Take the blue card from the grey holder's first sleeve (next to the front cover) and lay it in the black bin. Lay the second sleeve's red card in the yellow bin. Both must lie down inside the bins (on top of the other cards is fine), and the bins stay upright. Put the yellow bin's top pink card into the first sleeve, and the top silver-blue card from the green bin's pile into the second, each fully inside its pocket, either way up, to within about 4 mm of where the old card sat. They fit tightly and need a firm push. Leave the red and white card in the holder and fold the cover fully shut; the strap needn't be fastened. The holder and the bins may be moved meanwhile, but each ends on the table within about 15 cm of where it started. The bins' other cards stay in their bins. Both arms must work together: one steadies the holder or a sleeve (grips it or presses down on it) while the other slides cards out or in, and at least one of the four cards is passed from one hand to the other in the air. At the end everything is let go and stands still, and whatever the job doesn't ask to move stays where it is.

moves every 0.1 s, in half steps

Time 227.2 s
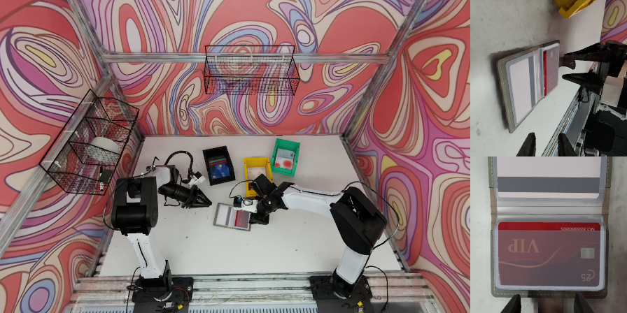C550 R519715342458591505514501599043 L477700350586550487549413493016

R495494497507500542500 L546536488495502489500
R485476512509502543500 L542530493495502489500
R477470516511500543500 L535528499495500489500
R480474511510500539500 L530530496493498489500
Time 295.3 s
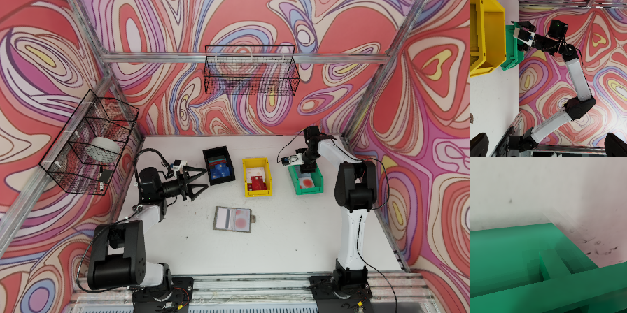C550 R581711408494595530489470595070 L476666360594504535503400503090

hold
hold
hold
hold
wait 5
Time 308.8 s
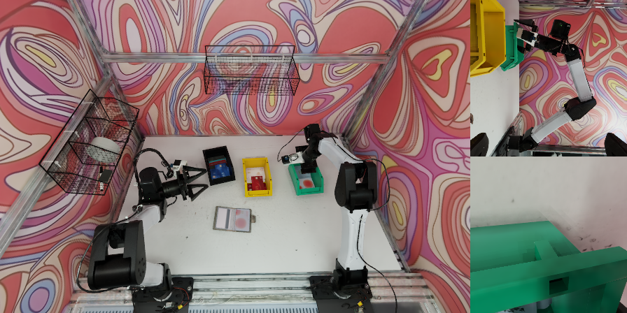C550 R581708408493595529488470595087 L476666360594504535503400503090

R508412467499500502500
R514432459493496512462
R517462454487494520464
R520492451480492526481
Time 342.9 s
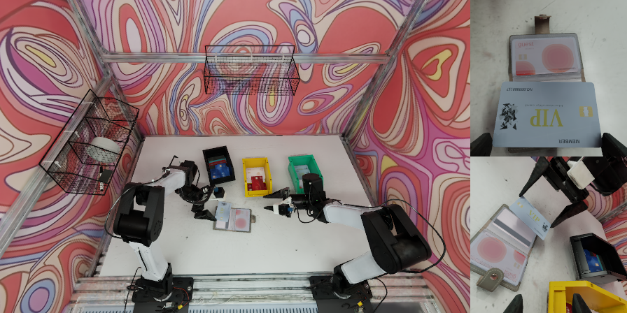C550 R531691349405528513491434575040 L484705347567573484484493402084

R504536474436516492500 L503542505512500507500
R498536476436516494500 L502524508510500506500
R490538476438516493500 L495510512505498505500
R481540476438516493500 L494508508503498505500
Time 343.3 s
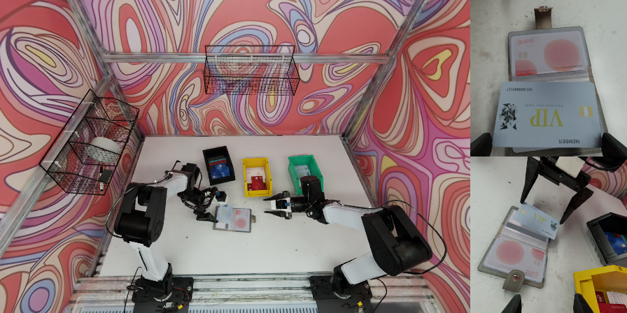C550 R531695346407535512497460591042 L486709348567574487482499402085

R474546478440518493500 L493508504502498506500
R471550485445518494500 L492508502500498506500
R472548489451518494500 L492508500500498506500
R476538496462516496500 L494506500
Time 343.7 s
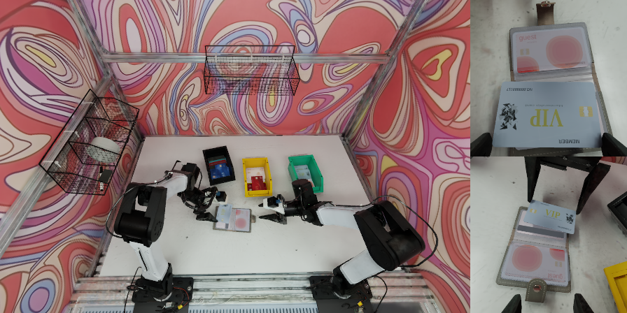C550 R526701343410542509502483599042 L485709348565575488483499402085

R479528499470514497500 L496504499
R482522501477512498500 L498502499
R482518501481510499500
R482516501484508500500
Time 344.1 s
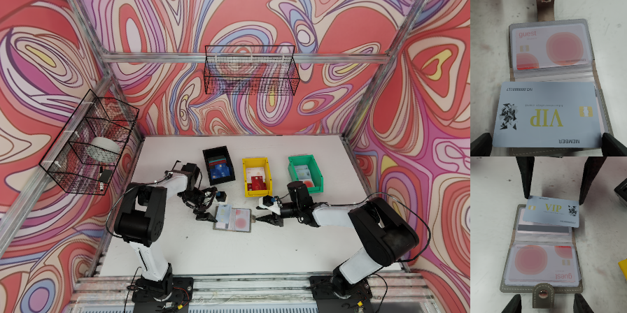C550 R524704342411545509508495600042 L485710348564576488483499401085

R482514501485506500500
R482514503486506502500
R486508504490504503500
R489502505
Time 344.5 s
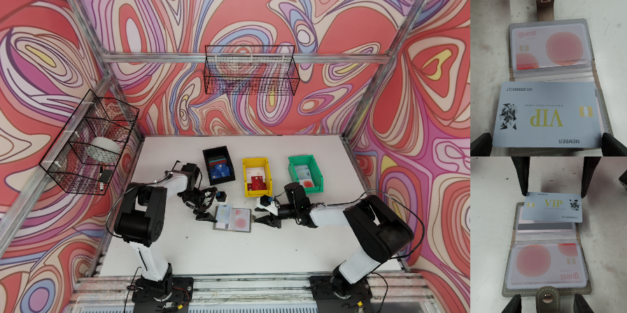C550 R523707342412547509511501599042 L485710348564576488483499401085

R491496504
R491496504
R490498503
R492498502
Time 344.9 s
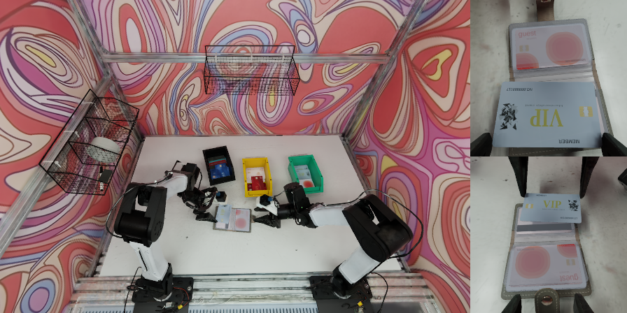C550 R522707342412546509512502599042 L485710348564576488483499401085

R495496503
R497494503
R497494503
R499496502
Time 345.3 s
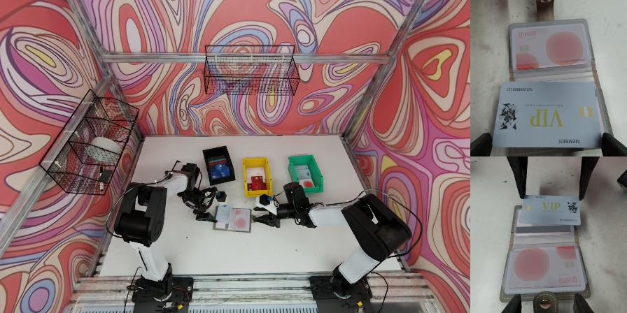C550 R522706343412546509511502599042 L485710348564576488483499401085

hold
hold
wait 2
R472506495498496499500
R447510493494492500500
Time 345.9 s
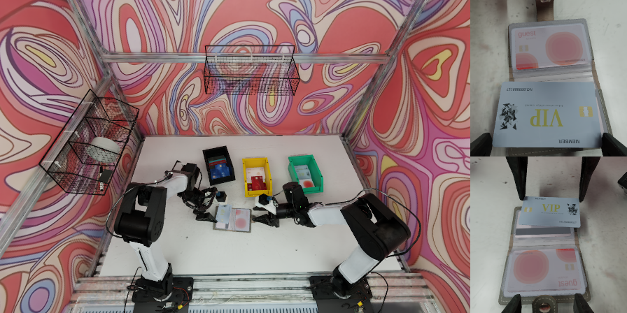C550 R520707342411546507510502600042 L485710348564576488483498401085

R451510494494494500500
R473522501
R495532505
R502544506 L507506494500496500500
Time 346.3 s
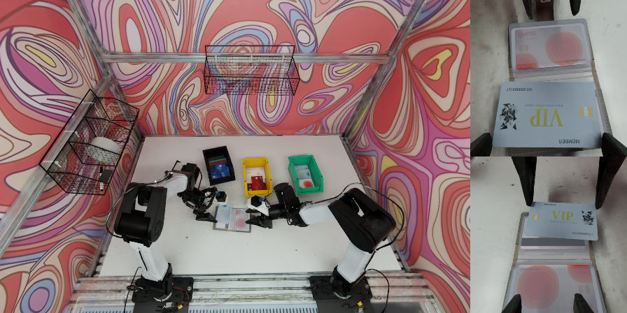C550 R514710341411545503506505600042 L485710348564576488483498401085

R507546504 L512510491502494499500
R509536502 L514510492504494499500
R512530499 L517500502508494500500
R512528499 L518492512512494499500
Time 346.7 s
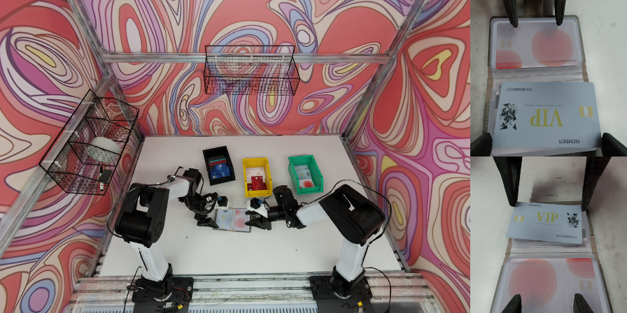C550 R514714342411545503506505600042 L486714344564576485485493401085

R514530498 L516490512514494498500
R515532496 L513492511512494499500
R517532494497504497500 L511492512512494499500
R518532489494504493500 L510496514513496501500
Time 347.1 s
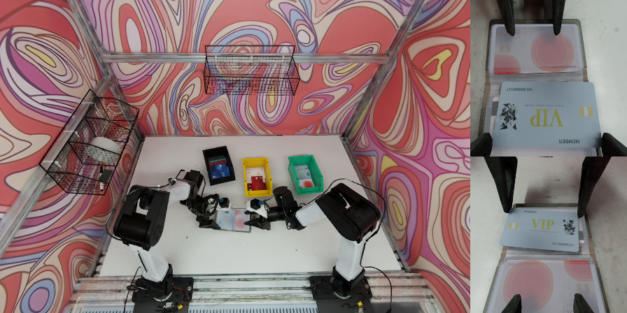C550 R513715343410542505506501600042 L488715343564576488488494401085

R520530489492504492500 L508500514513496501500
R520530489490504492500 L506498515511498501500
R519530487490504492500 L504496515511498501500
R519530487490504492500 L504494514511498501500
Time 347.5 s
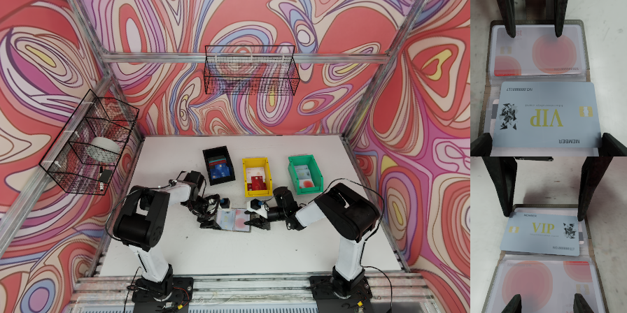C550 R513715343409542505506500600042 L488715343565576489489496401085

R519530487489504490500 L502494514509498502500
R518530489489504490500 L502494514509498502500
R515530488489504490500 L501494512509500502500
R515528488489502490500 L501494512509500502500
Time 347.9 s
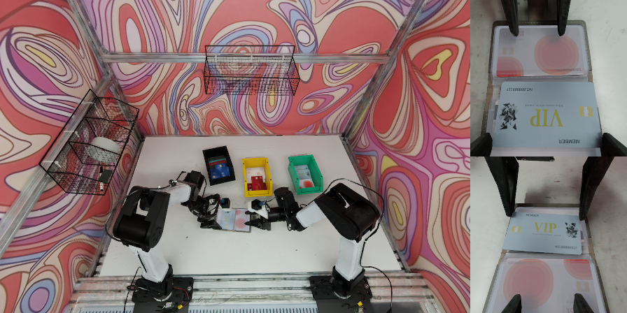C550 R514715343409541505506500600042 L488715344564576491489497401085

R514528490489504490500 L501494510506500500500
R514528490489502490500 L500494506
R514528490489502490500 L501496504
R514528490489502490500 L501496502
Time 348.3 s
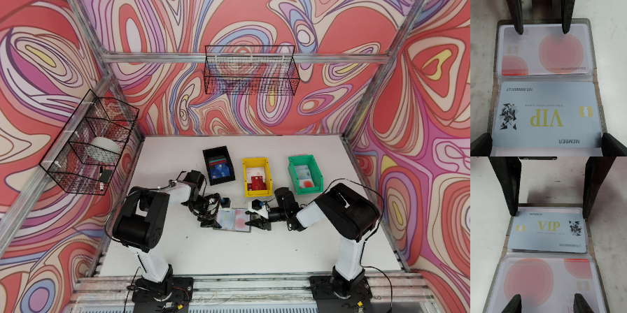C550 R514715342409541505505500600042 L488715344564577492489499401085

R512528491489504490500 L501496502
R512528491489504488500 L501496502
R512528491489504488500
R512528491489504488500
R512528491489504488500
R512528491489504488500
R512528491489504488500
R512528491489504488500
R512528491489504488500
R512528491489504490500
R512528491489504488500
R512528491489504488500
R512528491489504488500
R512528491489504488500
R512528491489504490500
R512528491489504488500
R512528491489504488500
R512528491489504488500 L506500500
R512528491489504490500 L511500501
R512528491489504488500 L513502503
R512528491489504488500 L515502502
R512528491489504488500 L513502503
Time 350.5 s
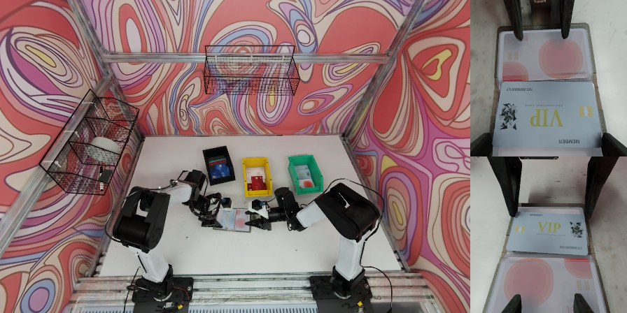C550 R514715342409541505505500600042 L490714344564576492488500401085

R512528491489504488500 L509504504
R512528491489504488500 L505504505
R512528491489504488500 L503504503
R512528491489504488500 L503504503
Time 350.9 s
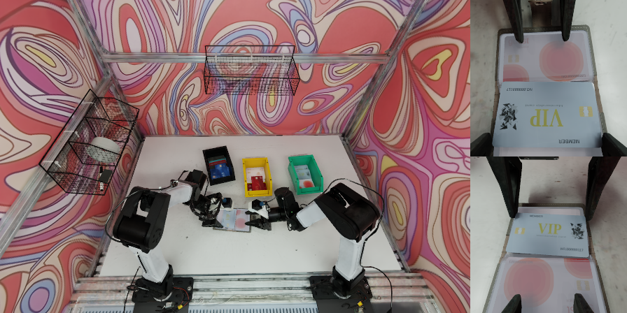C550 R514715342409541505505500600042 L490714345564576492488500401085

R512528491489504490500 L503504503
R512528491489504488500 L503504503
R512528491489504488500 L502504501
R512528491489504488500 L502504499
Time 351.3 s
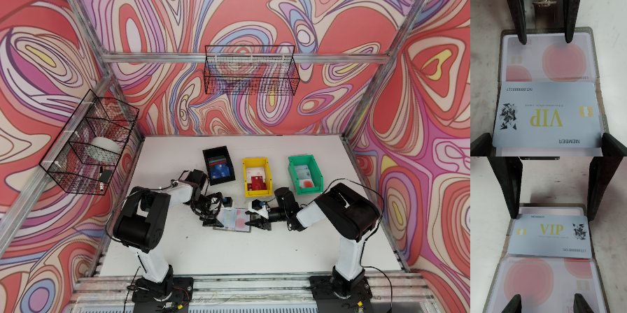C550 R514715342409541505505500600042 L491714345565576493489500401085

R512528491489504488500 L500506500
R512528491489504488500 L500506500
R512528491489504488500 L498506499
R512528491489504488500 L498506499
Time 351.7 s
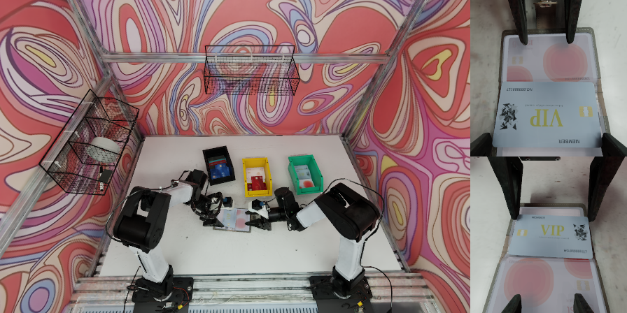C550 R514715342409541505505500600042 L491714345565576493489500401085

R512528491489504490500 L499504498
R512528491489504488500
R512528491489504488500
R512528491489504488500
R512528491489504488500 L499502498
R512528491489504488500 L499504496
R512528491489504488500 L499504496
R512528491489504488500 L497504497
R512528491489504488500 L497504497
R512528491489504490500 L499504496
R512528491489504488500 L497504497
R512528491489504488500 L497504497
R512528491489504488500 L499504496
R512528491489504488500 L499504496
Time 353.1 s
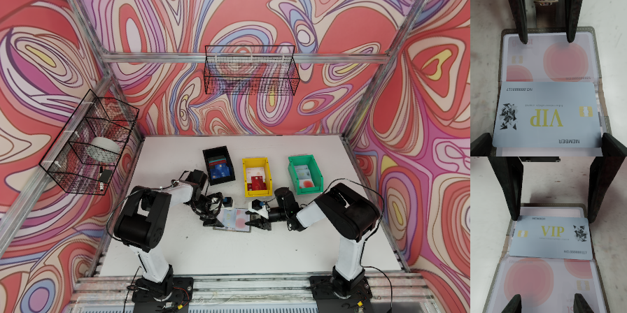C550 R514715342409541505505500600042 L491715345565576493489500401085

R512528491489504488500 L499504496
R512528491489504488500 L499504496
R512528491489504488500 L499504496
R512528491489504488500 L499504496
R512528491489504488500 L497504495
R512528491489504488500 L497502497
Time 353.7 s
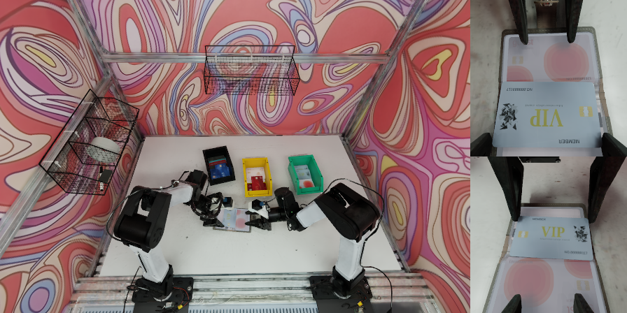C550 R514715342409541505505500600042 L491715345565576493489500401085

R512528491489504488500 L497502495
R512528491489504488500 L497502497
R512528491489504488500 L497502497
R512528491489504488500 L497502497
R512528491489504488500 L497502497
R512528491489504488500 L497502497
R512528491489504488500 L497502497
R512528491489504490500
R512528491489504488500 L497502497501500504500
R512528491489504488500 L497502495500500508500
R512528491489504488500 L497502495500500508500
R512528491489504488500 L497502495500500508500
R512528491489504488500 L497502495502500508500
R512528491489504488500 L497502495502500506500
R512528491489504488500 L495502495500500506500
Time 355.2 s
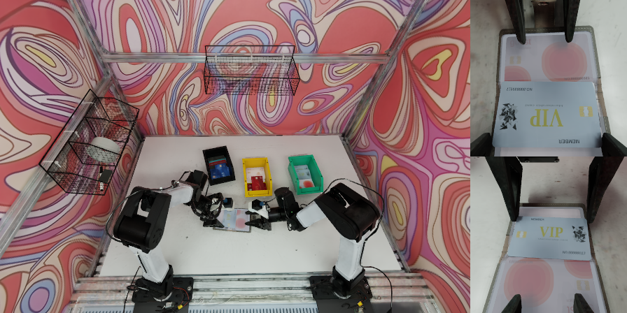C550 R514715342409541505505500600042 L491715345564577493489501401085

R512528491489504490500 L495502497
R512528491489504488500
R512528491489504488500
R512528491489504488500
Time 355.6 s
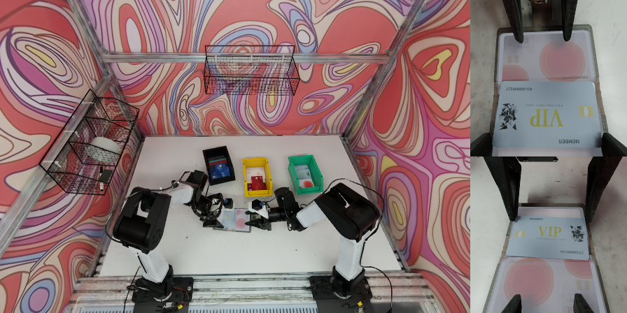C550 R514715342409541505505500600042 L491715344563577493489500401085

R512528491489504488500
R512528491489504490500 L499498502500498508500
R512528491489504488500 L497496503501498512500
R512528491489504488500 L499496502501498510500
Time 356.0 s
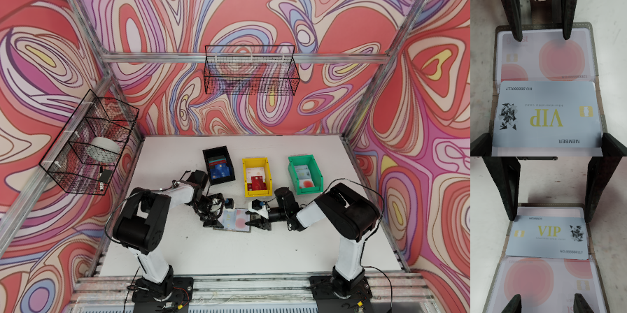C550 R514715342409541505505500600042 L490715344561579493489501401085

R512528491489504488500 L497498503500498506500
R512528491489504488500 L497498505
R512528491489504488500 L499498504
R512528491489504488500 L499498504
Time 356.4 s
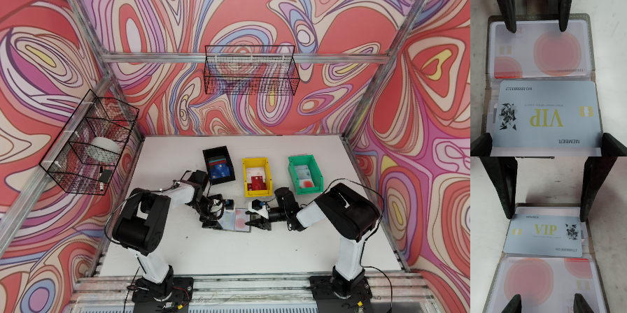C550 R514715342409541505505500600042 L489715343557582492489498401085

R512528491489504488500 L506494509
R512528491489504490500 L509492512504500493500
R512528491489504488500 L510492514504500493500
R512528491489504488500 L509492512505500495500
R512528491489504488500 L509492510503500495500
R512528491489504488500 L509492510503500495500
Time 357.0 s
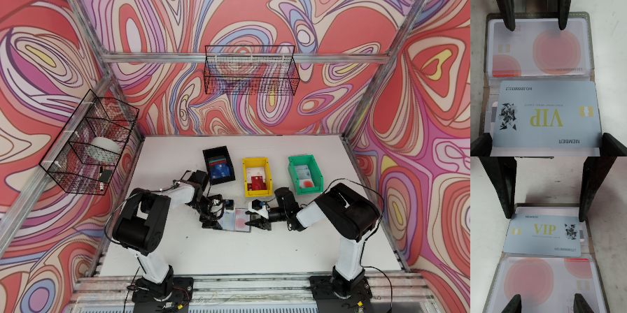C550 R514715342409541505505500600042 L489715343556582492490498401085

R512528491489504488500 L506492509503500495500
R512528491489504488500 L506494507503502495500
R512528491489504488500 L505496505
R512528491489504488500 L507496502
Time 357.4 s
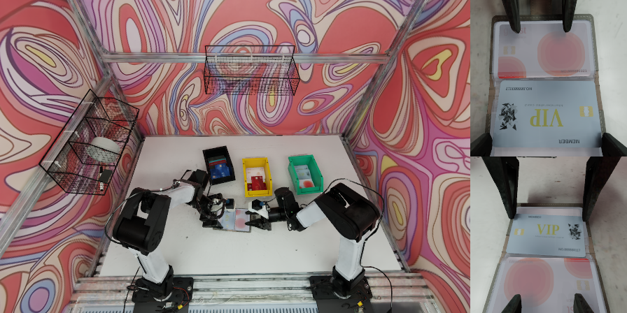C550 R514715342409541505505500600042 L490715344557582493490498401085

R512528491489504488500 L504496501
R512528491489504488500 L504496499
R512528491489504488500
R512528491489504488500
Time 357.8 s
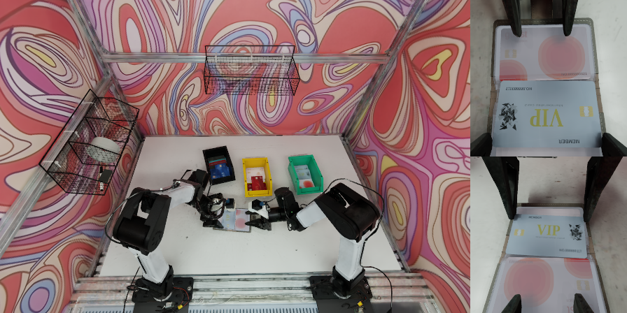C550 R514715342409541505505500600042 L490715344558581493490498401085

R512528491489504488500
R512528491489504488500
R512528491489504488500 L502500501
R512528491489504488500 L506500500
R512528491489504488500 L511500501
R512528491489504488500 L513502501
R512528491489504490500 L510502499
R512528491489504490500 L510502499
R512528491489504488500 L510502499
R512528491489504488500 L510502499
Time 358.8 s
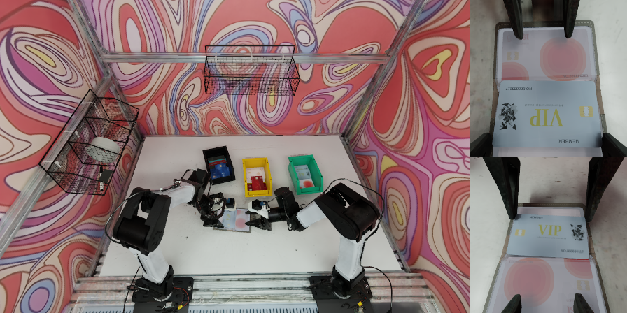C550 R514715342409541505505500600042 L490714345558581493490499401085

R512528491489504488500 L510504499
R512528491489504488500 L510502499
R512528491489504488500 L506502500
R512528491489504488500
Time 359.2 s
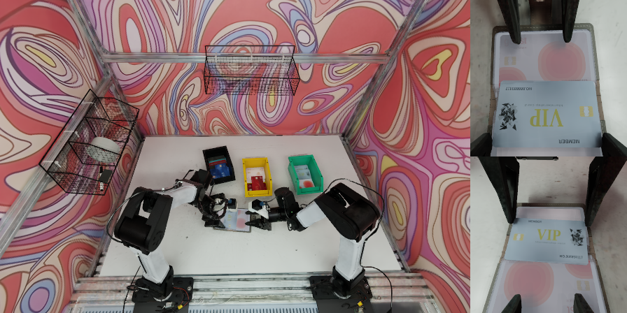C550 R514715342409541505505500600042 L492715344558581492488499401085

R512528491489504488500
R512528491489504488500 L501500502499494498500
R512528491489504488500 L502502501499490498500
R512528491489504488500 L502502501499490498500
R512528491489504488500 L502502501502492499500
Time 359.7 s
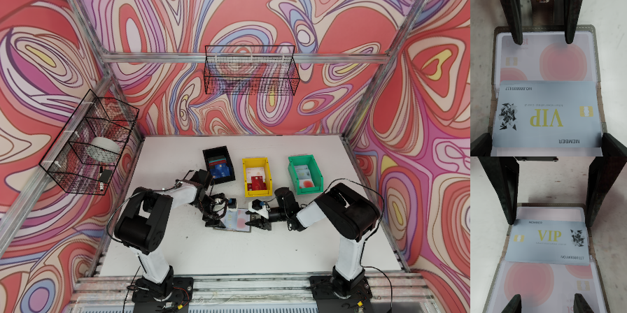C550 R514715342409541505505500600042 L492715344558581493490499401085

R512528491489504488500 L506502500501492498500
R510524491491504490500 L510502499501494496500
R510524491491504490500 L514502498500494494500
R510524489491502490500 L518502497500496494500
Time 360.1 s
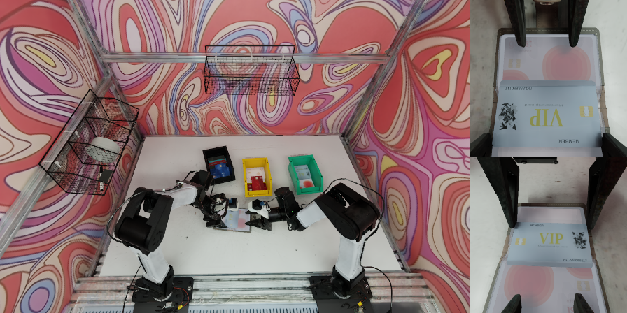C550 R514715342409541505505500600042 L493715345559580494492499400085

R510524489489502490500 L515502496500498494500
R510524489489502490500 L514500496
R510524489491502490500 L512500497
R510526489491504490500 L512500497
R508526490491504490500 L512500497
R508524490491504490500 L512500497
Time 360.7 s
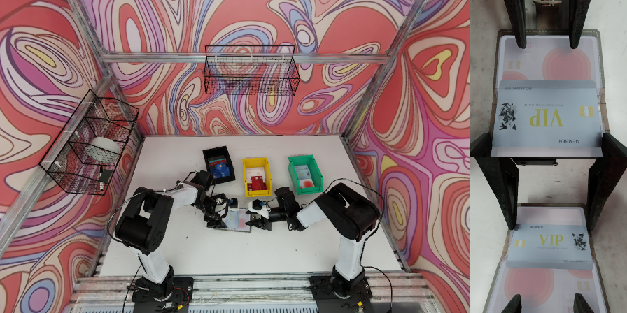C550 R514715343409541505505500600042 L494716345560580495493499400085

R508524490489502490500 L510500497
R510524489489502490500 L510500497
R508524490489502490500 L510498497
R508524490491504490500 L508498498
R508526492491504490500 L512498497499498498500
R508526490491504490500 L517496495499498502500
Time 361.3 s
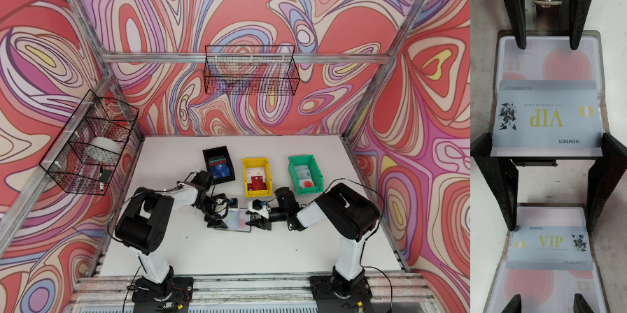C550 R514715343409541505505500600042 L494716345560580495493499400085

R508524490489502490500 L521496494
R508524490489502490500 L523496494498500499500
R508524490491502490500 L526494495
R508524490491502490500 L528494495
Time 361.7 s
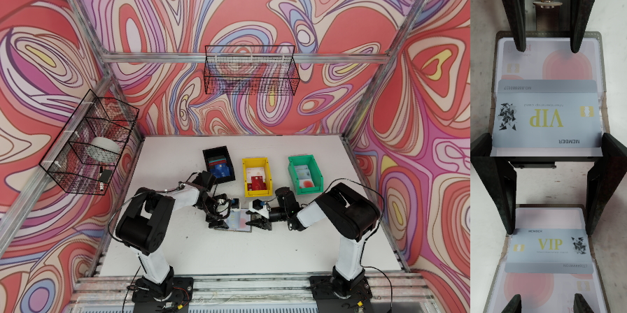C550 R514715343409541505505501600042 L495716344559581495494498400085

R508524490491502490500 L528494495
R506524490491502490500 L526494495
R505524488491504490500 L524494496500502494500
R505524488491504490500 L522494496500502494500
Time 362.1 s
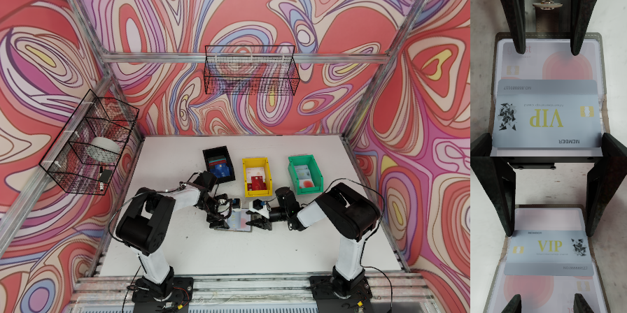C550 R515715343409540505505501600042 L496716344558581495495498400085

R506524490491504490500 L522494496500502494500
R508524492491504490500 L520494497500502494500
R508524492491504490500 L520494497500502494500
R506524490491504490500 L520494497500502494500
R506524490491504490500 L512496497499502496500
R506524490491504490500 L506498498500502500500
R508526492491504490500 L506498498
R506524492491504490500 L506498498
R520528491491504490500 L506498498
R532534490491504490500 L506498498
R545536488491502490500 L512496497
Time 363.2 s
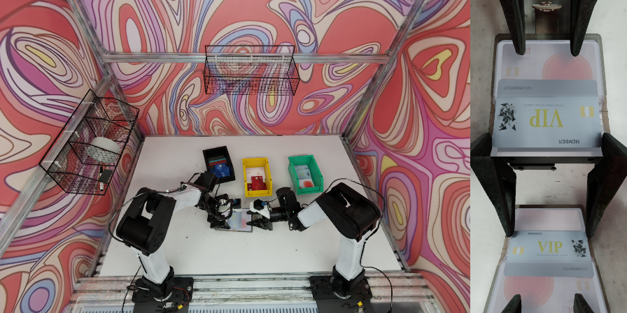C550 R516715343408540504505500600042 L497716344558581495494498400085

R553540488491504488500 L516494498
R545540488488504487500 L512494497
R534540487488506485500 L512494499499500498500
R524540488488506485500 L512494499
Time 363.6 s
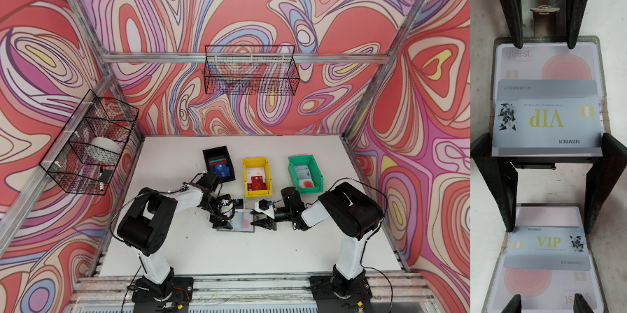C550 R519715343408538503504500600042 L499716344559581495494498400085

R522540488488506485500 L516494498
R520540489488506485500 L520494499
R520540489488506485500 L516494500
R518540489489508482500 L518494499
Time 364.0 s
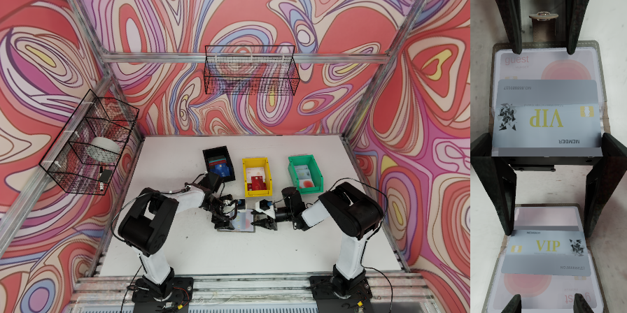C550 R520715342407538503503500600042 L501716343559581495494498400085

R518540489489508482500 L519494501
R518540489489508482500 L517494502
R516540490489508482500 L517494502499500496500
R516540490489508482500 L519494503
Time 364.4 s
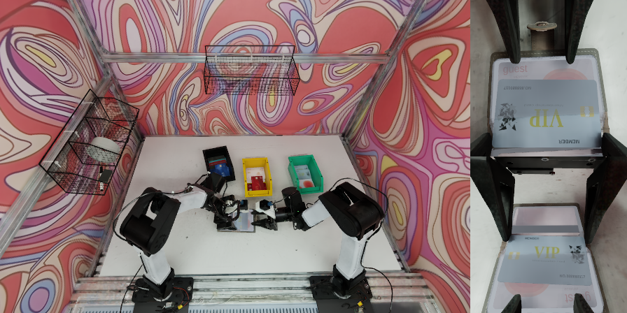C550 R520715342407538503503500600042 L503716343559581495494498400085

R516540490489508482500 L515492502
R516540490490508484500 L511492503
R516540490490506484500 L507492504
R516538490490506484500 L505492503
